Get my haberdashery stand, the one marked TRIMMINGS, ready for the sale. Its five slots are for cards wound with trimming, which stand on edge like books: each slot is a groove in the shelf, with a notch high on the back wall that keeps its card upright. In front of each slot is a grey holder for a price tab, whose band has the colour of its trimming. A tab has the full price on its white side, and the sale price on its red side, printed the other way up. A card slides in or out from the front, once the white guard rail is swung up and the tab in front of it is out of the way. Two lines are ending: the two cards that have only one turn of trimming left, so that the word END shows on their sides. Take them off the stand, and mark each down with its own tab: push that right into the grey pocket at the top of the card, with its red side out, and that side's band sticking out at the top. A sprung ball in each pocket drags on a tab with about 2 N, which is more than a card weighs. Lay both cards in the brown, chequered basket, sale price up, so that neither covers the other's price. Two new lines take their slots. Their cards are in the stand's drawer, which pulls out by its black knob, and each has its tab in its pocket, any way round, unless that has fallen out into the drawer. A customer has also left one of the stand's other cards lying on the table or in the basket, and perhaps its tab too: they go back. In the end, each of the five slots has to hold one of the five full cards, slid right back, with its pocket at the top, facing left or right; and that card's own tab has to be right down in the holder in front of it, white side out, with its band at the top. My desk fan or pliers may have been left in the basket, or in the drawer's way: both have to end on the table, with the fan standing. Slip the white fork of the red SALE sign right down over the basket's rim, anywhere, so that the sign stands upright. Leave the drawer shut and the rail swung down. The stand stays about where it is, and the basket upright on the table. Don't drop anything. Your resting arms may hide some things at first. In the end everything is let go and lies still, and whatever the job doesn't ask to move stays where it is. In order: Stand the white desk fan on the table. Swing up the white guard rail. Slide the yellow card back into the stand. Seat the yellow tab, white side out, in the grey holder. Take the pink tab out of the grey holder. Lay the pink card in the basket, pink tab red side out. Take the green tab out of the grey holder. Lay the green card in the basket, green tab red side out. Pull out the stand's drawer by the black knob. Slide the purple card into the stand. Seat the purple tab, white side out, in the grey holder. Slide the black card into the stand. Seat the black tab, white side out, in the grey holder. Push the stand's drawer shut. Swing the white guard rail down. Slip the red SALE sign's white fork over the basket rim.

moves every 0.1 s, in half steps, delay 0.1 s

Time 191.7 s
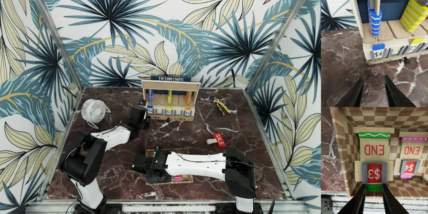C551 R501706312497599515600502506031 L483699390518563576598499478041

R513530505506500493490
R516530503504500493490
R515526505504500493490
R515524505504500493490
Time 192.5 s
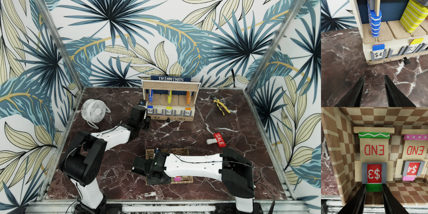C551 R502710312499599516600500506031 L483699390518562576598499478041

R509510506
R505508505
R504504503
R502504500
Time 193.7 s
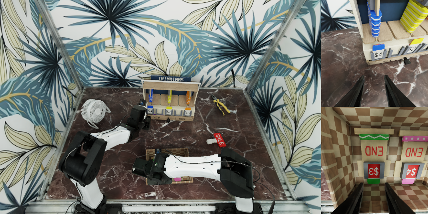C551 R503711313500598518600498506043 L483699390518562576598499478041

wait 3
R511484496499500496500
R520470494498500491500
R517440495498498491500
R508414500499496496500
R500422502
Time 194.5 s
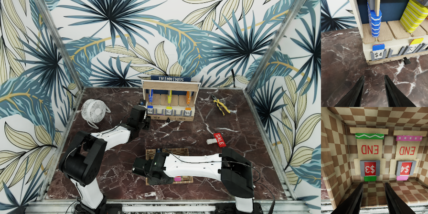C551 R504707313505598517600494506043 L483699390518562576598499478041

R518428520505492507500
R541432537509488508500
R537438536510488510500
R547444549512490511500
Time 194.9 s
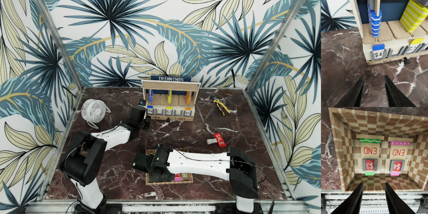C551 R506700314503598518599496510043 L483699390518562576598499478041

R555456552513488507500
R562464554513486505500
R561458560515486507500 L504504499498494502500
R561456560516484510500 L509508498496488501500
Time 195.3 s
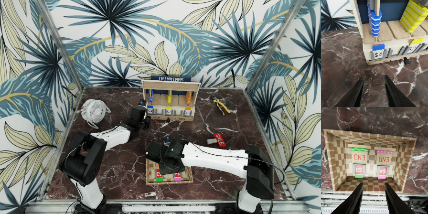C551 R518695322501598521599496514043 L483699390518562576598499478041

R559456559516484510500 L511510498494484501500
R561456560516484510500 L529514498494480501500
R559458561516484510500 L543510501494476501500
R558460557516484510500 L551506502496476501500
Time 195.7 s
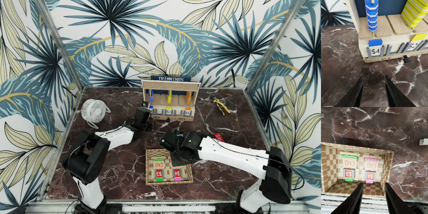C551 R528692329498597524598497518043 L487702389515565574598499482041

R558460557516484510500 L555506499494474501500
R558460557514482509500 L558508498493474503500
R554460554514482509500 L556510497493474503500
R553462552514480511500 L558510498495476503500
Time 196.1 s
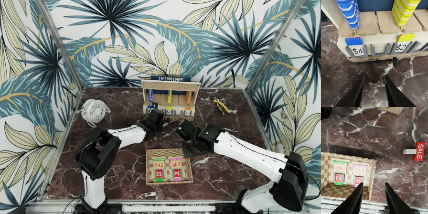C551 R539688338496596529598497521043 L499704388510567573599499488041

R551462549514480511500 L554510497495478503500
R549462549514482511500 L553506499495480503500
R543462548514484511500 L542506507497484504500
R536464542514486511500 L528508512500486502500
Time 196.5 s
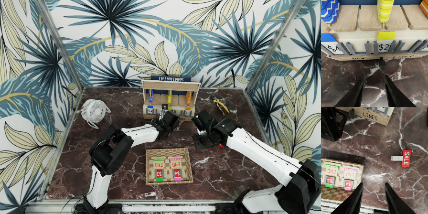C551 R551684346494595532597498525043 L512706388506569572600498493041

R527466536514486511500 L513510515499488504500
R520466533514488513500 L509508514499490504500
R512466529514490513500 L512502513502492502500
R509468526514494511500 L508498510502494502500
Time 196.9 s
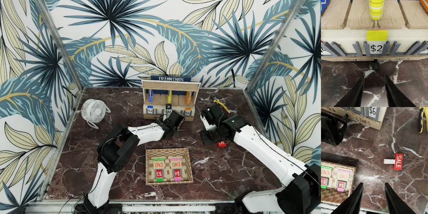C551 R559683351493594532596498527043 L516709390504570571600498495041

R503466523516496511500 L502498509502494502500
R501466523516498511500 L500500512502494502500
R503464523516500511500 L500500512502496502500
R503466523516502511500 L499500514
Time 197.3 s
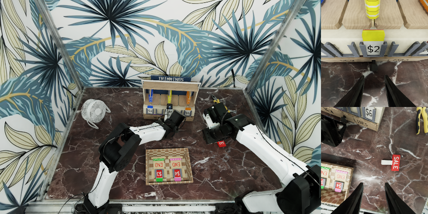C551 R561682352492594533596498527043 L517710390504570571600499495041

R505466524516502511500 L497498514
R499464522516502511500 L499496514
R496466520514500511500 L502494513
R490466516514498511500 L502492513
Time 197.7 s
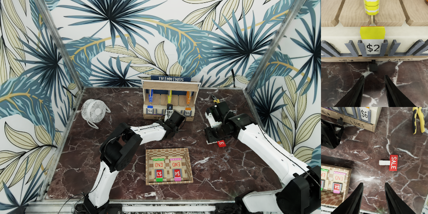C551 R563682353493594534597498525043 L517711390504570571600499495041

R490466516514498511500 L502490511
R490466516514498511500 L502490511
R490466516514498511500 L502490511
R491468514514500509500 L500492508
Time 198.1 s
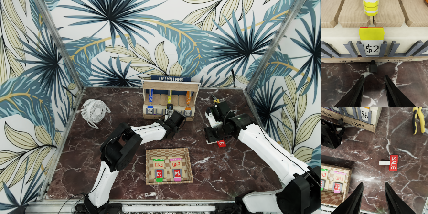C551 R563682353492594534597499526043 L517710391504570571600499495041

R491476513511500506500 L497498505
R494488507505500503500 L494502501
R497498504 L494504499
L494502499
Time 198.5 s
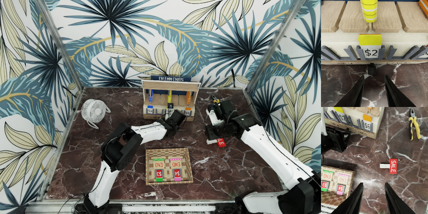C551 R562678355488591540597501526043 L518709392504569572600499496041

hold
hold
hold
hold
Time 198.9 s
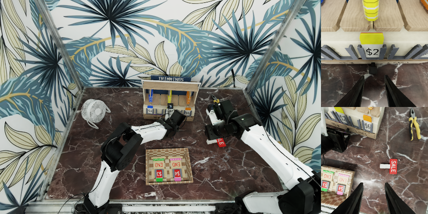C551 R562678355488591540597501526043 L517710392503569572600500496041

L501502504
L501504506
L502512513
L501516516
L498512518
L498508518500502498500
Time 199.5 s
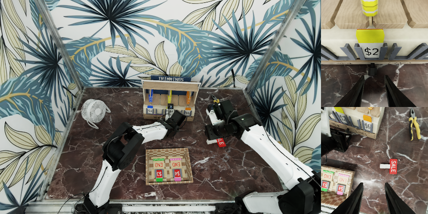C551 R562678355488591540597501526043 L517712393502570571600501497041

L500504520
L504504521
L507504518501504496500
L507506514
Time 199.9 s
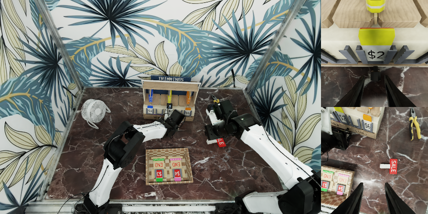C551 R562678355488591539597501526043 L516714395501570571600501498041

L507504514501504496500
L508502512501504496500
L508500510501504494500
L509498508501504494500
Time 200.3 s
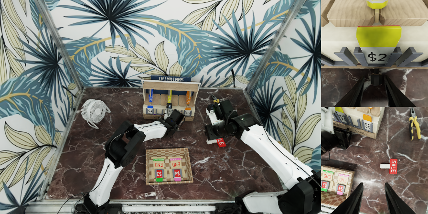C551 R562678355488591539597501526043 L515715396500570571600502498042

L509496506501504494500
L509498506501504496500
L509498506499504496500
L507498506501504496500
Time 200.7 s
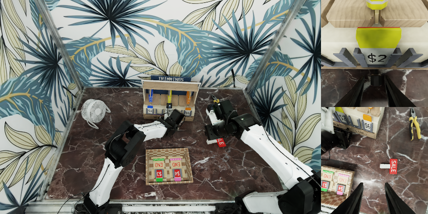C551 R562678355488591539597501526043 L516715396501570571600501498042

L505498503
hold
hold
hold
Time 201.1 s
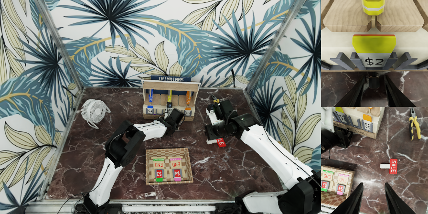C551 R562678355488591539597501526043 L517714397503570572600499497042

L498502498
L498502498
L496502497
L496502497
L496502497
L498502498
L498502498498500500495
L498502498498500500495
L498502498498500502490
L498502498498500502490
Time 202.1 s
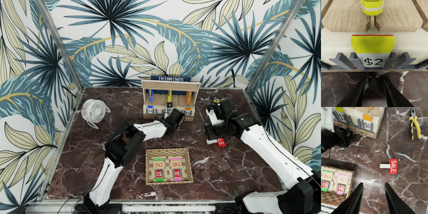C551 R562678355488591539597501526043 L517714397503570572600499496034

L496502497498500502490
L498502498500500500490
L498502498500500500490
L498500500500500500490
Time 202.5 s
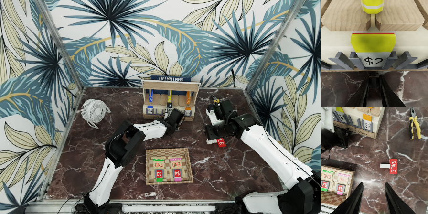C551 R562678355488591539597501526043 L517715397503570571600499496021

L500500500500500500490
L500500500500500500495
L500500500500500500495
L500500500500500500495
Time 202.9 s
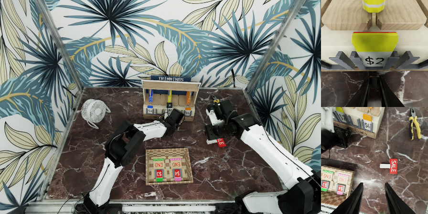C551 R562678355488591539597501526043 L516715397503570571600500496020

L500500500500500500505
L501500494
L498500487
L498504471496498499500
L495506454492498500500
L489510434481498502500
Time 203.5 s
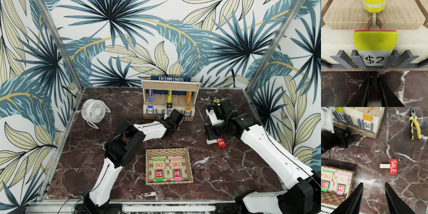C551 R562678355488591539597501526043 L516715396503569572600499496020

L486512420473498505500
L488512412467498503500
L487512405465496503500
L485510405463496503500
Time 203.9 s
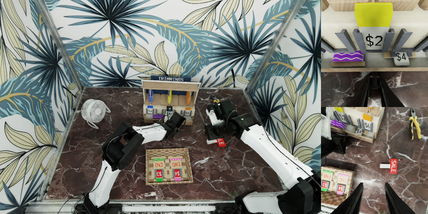C551 R562678355488591539597501526043 L516715388502574567600500496020

L486510407463496501500
L487508424469498500500
L488506428471498500500
L489506432473496501500
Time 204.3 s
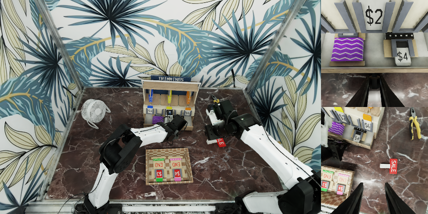C551 R562678355488591539597501526043 L516715380502580559600501496020

L491504435474496499500
L489504443478496499500
L490504447480498500500
L492502449484498499500
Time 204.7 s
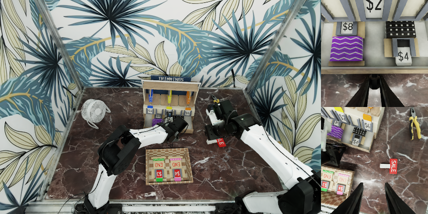C551 R562678355488591539597501526043 L516715375501584555600501496020

L492500449484498499500
L494500450484498499500
L494500458486498499500
L494500460488498500500
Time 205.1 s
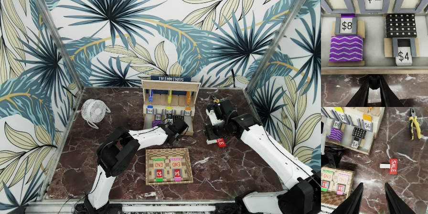C551 R562678355488591539597501526043 L515715372502585553600500496020

L496498460488498500500
L495498462488498500500
L497498467488498500500
L496498469490498500500
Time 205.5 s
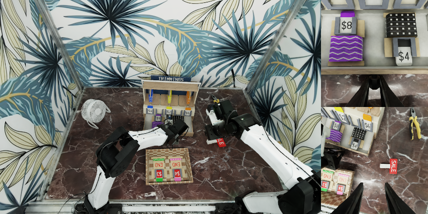C551 R562678355488591539597501526043 L515715370502585552600500496020

L496498471490498500500
L496498471490498498500
L495498473490498498500
L497498475490498498500
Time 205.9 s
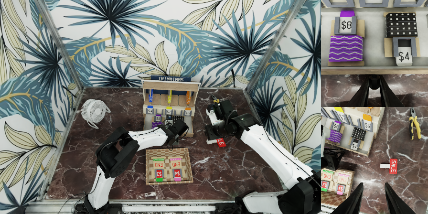C551 R562678355488591539597501526043 L515715368501586551600500496020

L497498485492498498500
L497498493
hold
L499498504
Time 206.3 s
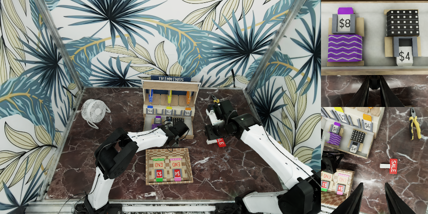C551 R562678355488591539597501526043 L515715366502588547600500496020

L501498504
L501498504
L501498504
L501498504
L501498504
L501498504
L501498504
R480490506502494513500 L501498504502500500518
R463480511501488525500 L501498504502500500518
